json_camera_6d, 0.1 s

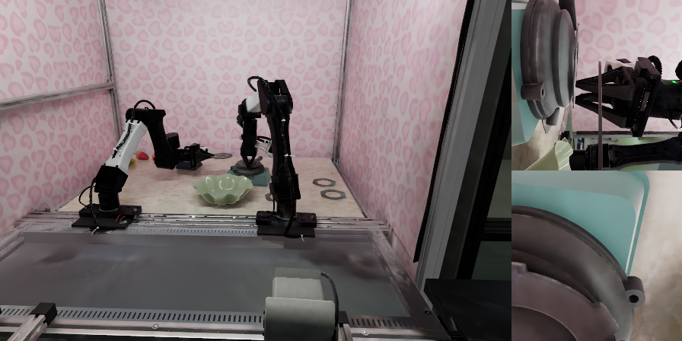R -29 -28 1422, -3 90 43, -8 43 -90, 19. L -196 -64 1472, 99 3 -14, -2 -95 -31, 2. Camera 536, 0 -94 -33
{"right": {"position": [-0.029, -0.028, 1.422], "rotation": [0.996, 0.063, -0.063, -0.084, 0.427, -0.901], "gripper": 0.019}, "left": {"position": [-0.196, -0.064, 1.472], "rotation": [0.146, -0.306, 0.941, -0.017, -0.952, -0.307], "gripper": 0.002}}

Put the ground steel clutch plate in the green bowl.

{"right": {"position": [-0.027, -0.022, 1.420], "rotation": [0.996, 0.051, -0.069, -0.083, 0.404, -0.911], "gripper": 0.010}, "left": {"position": [-0.196, -0.064, 1.472], "rotation": [0.147, -0.306, 0.941, -0.017, -0.952, -0.306], "gripper": 0.000}}
